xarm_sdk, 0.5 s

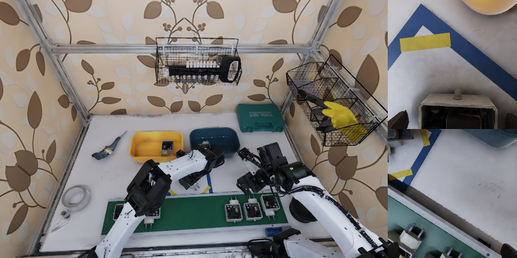R 237 -224 151, 40 23 -89, 50 -87 0, 94. L 332 -2 25, 29 30 -91, 64 -77 -6, 91. Camera -107 30 867, 65 -7 -76, -9 -100 2
right.set_servo_cartesian([236.7, -224.0, 151.2, 179.9, -27.5, 29.9])
right.set_gripper_position(841)
left.set_servo_cartesian([332.2, -2.0, 24.7, -176.4, -24.5, 38.1])
left.set_gripper_position(818)

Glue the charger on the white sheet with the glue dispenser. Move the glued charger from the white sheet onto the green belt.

right.set_servo_cartesian([236.8, -223.9, 151.3, 179.8, -27.5, 29.8])
right.set_gripper_position(850)
left.set_servo_cartesian([346.8, -2.1, 118.9, -184.9, -25.1, 31.7])
left.set_gripper_position(821)
